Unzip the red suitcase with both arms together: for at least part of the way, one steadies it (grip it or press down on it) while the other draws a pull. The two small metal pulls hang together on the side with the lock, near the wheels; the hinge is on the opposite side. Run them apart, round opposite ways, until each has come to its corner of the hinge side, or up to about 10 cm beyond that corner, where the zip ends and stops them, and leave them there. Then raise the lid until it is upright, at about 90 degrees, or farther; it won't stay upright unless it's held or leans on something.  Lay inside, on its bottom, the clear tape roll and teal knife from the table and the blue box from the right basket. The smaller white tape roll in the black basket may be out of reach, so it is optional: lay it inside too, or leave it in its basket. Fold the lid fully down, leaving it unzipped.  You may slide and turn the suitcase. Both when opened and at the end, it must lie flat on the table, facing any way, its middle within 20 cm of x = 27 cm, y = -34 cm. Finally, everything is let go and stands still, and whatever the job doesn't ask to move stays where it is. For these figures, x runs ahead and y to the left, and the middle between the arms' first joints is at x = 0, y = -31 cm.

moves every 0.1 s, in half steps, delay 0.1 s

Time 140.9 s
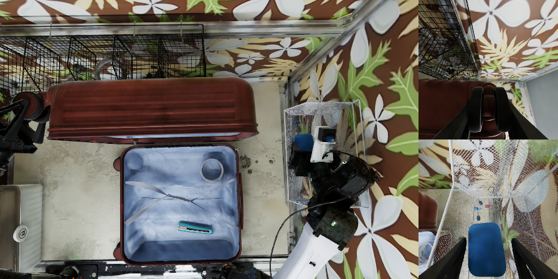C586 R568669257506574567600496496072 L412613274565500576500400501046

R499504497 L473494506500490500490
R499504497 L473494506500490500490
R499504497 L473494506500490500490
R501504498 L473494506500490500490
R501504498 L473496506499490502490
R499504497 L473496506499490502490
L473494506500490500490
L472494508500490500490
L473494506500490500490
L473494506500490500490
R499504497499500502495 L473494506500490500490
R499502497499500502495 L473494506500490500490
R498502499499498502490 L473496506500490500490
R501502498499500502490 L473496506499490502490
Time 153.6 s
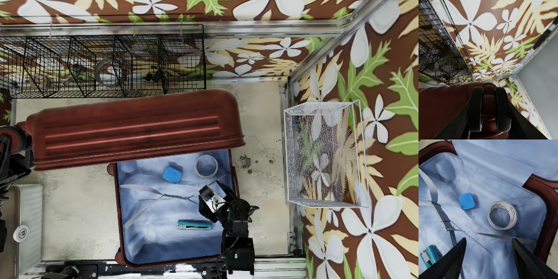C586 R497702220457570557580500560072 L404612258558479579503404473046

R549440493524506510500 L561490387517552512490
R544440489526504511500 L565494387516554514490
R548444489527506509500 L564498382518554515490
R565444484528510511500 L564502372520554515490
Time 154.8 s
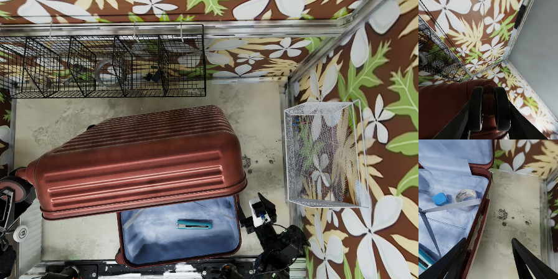C586 R530700212470559575594505533072 L406614235567466566506413450046

R552498488524504497500 L558534370522556528490
R547502490523502495500 L556542363523558533490
R535496495523500493500 L554552356526558536490
R529486501524498491500 L553560353527558540490
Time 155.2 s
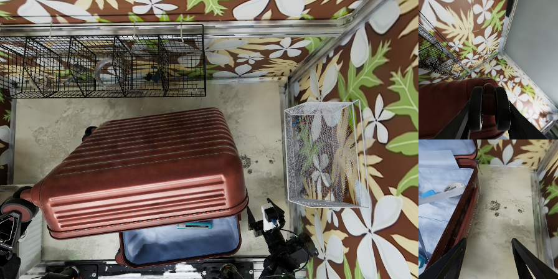C586 R539708208475558578596508525072 L407616224573463558507420440046

R514472509524494491500 L552568357528558543490
R508462513522492491500 L549574360529558546490
R504458514522492491500 L547582364529556546490
R504458514520494492500 L544588367528552547490
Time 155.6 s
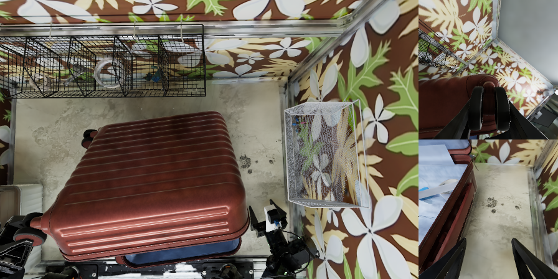C586 R542710206476557579597507524072 L408622210582464546509430429046

R504460512519494494500 L542596373527550547490
R503460511519494494500 L540600379525548546490
R503464511517494493500 L537602382525544544490
R503468509513496494500 L533602387527542540490
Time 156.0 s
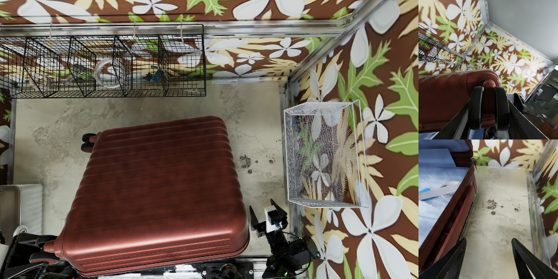C586 R542709207475554580596506526072 L410631197589470534513445418047

R502476507508498494500 L532608392525540540490
R504484506505500497500 L529610400521538539490
R505490504 L527614408517536537490
R504496501 L524618415513534536490
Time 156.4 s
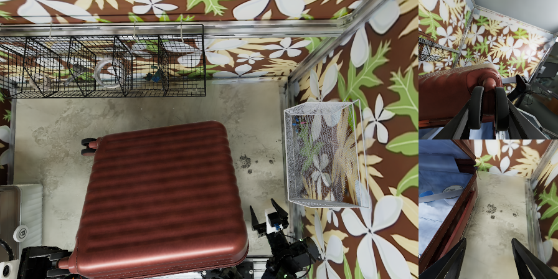C586 R542705208475550583596502528072 L411641185594477524515464408047

L523618425509532535490
L520616433504528533490
L519614443499524529490
L516612451493522527490
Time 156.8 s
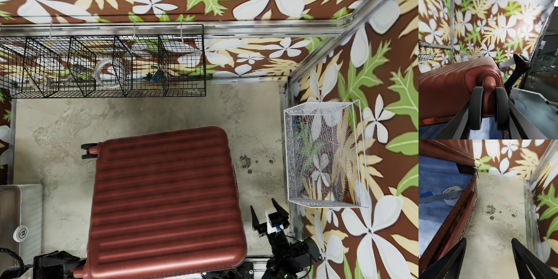C586 R542705208475550583596501528072 L413654176598487515513485402047

L514604458492518525490
L511594461494514523490
L508580463500512519490
L506564464507512517490
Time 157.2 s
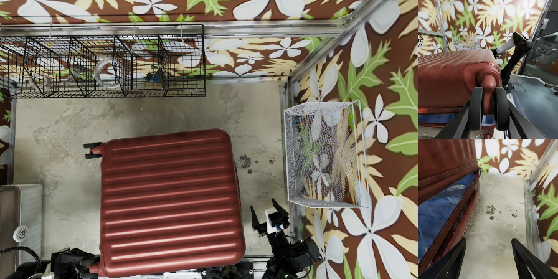C586 R542705208475550583596501528072 L414671171600500509509489401046

L505534472507510511490
L506518475511510506490
L508504477514512503490
L507498479516512501490
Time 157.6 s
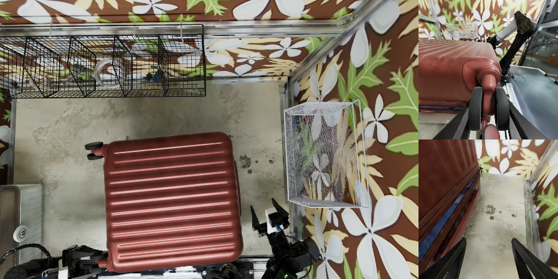C586 R542705208475550583596501528072 L414683169599509507507490401046

L508484482515512499490
L510478482516512495490
L509482480510512495490
L509488478506514496490
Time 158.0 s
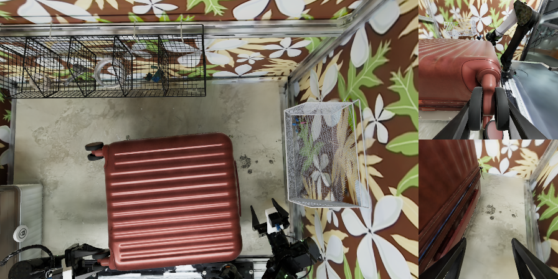C586 R542705208475550583596502528072 L413686169599512507507497400046

L510494476503514497490
L511500474501516496490
L511502474497516497490
L511502472492516497490
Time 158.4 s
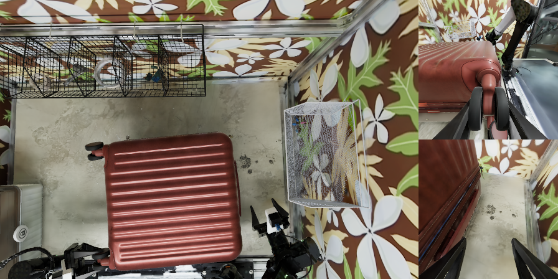C586 R542705208475550583596502528072 L413686170599512508507505400046

L509502472489516496490
L510500470484516497490
L510500470484516497490
L510500470482516496490
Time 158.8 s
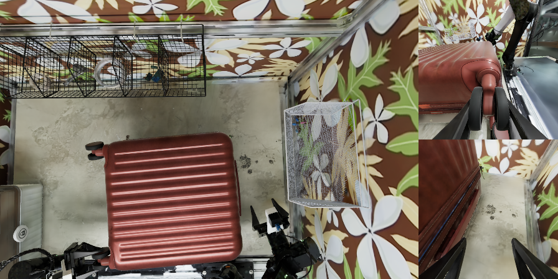C586 R542705208475550583596502528072 L413686170599512508507509401046

L510500470482516496490
L510500470482516496490
L510500470482516496490
L510500470480516496490
L510500470480516496490
L510500470480516496490
L510500470482516496490
L510500470482516496490
L510500470480516496530
L510500470480516496530
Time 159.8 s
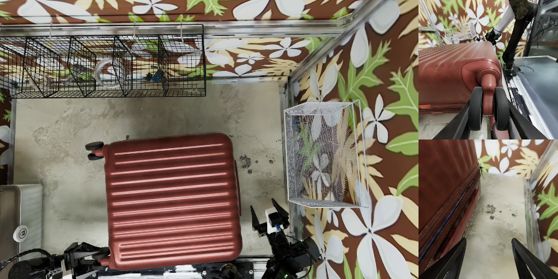C586 R542705208475550583596502528072 L413686170599512508507509401047

L511498468482516496527
L517462449496530486500
L517442442504536480500
L516446446506534481500
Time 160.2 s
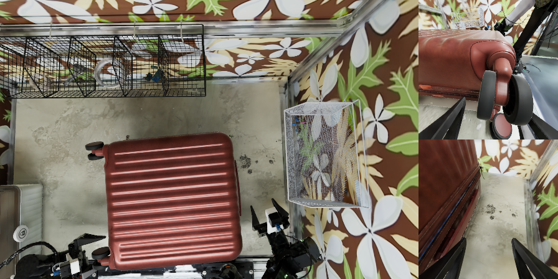C586 R542705208475550583596502528072 L413693173597519516516499401075

L512452451505532485500
L508452456504530487500
L504452461504526489500
L501448466501522492500
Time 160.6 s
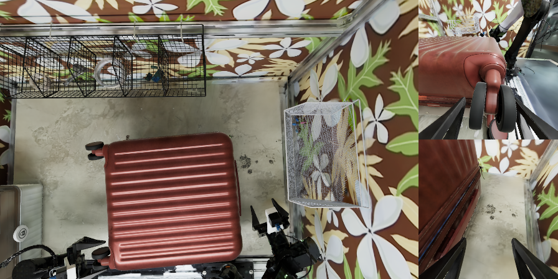C586 R542705208475550583596502528072 L414688171598514511511501401075

L496446467498520493500
L494436468496520494500
L491434470493518496500
L491446470492518497500
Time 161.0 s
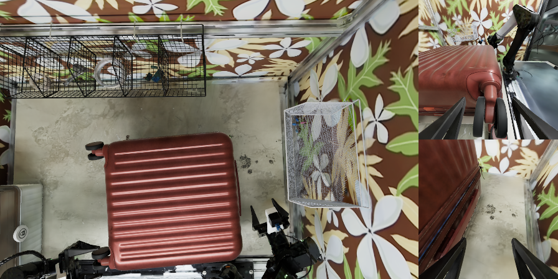C586 R542705208475550583596502528072 L414678170599512510509504401075

L494462468492518499500
L496486469490518499500
L497502472488518498500
L498506474491516497500
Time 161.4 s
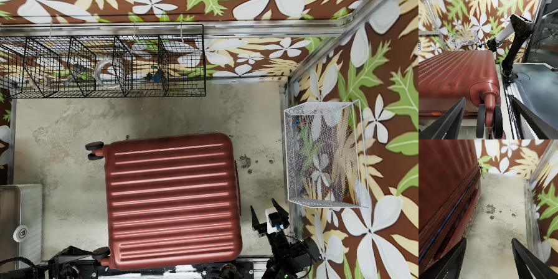C586 R542705208475550583596502528072 L413671170599512509509504400075

L500504475492516497500
L500502475495516496500
L500500475495516496500
L501498477497514497500
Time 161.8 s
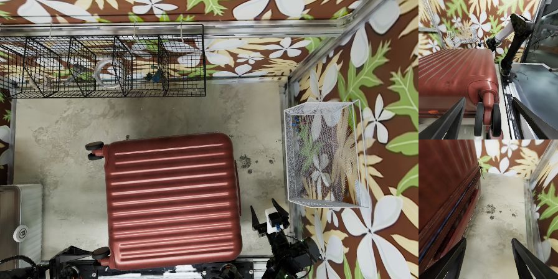C586 R542705208475550583596502528072 L412672169599513507507502400075

L500498481497512497500
L500496487499510497500
L501496492501506498500
L501496496
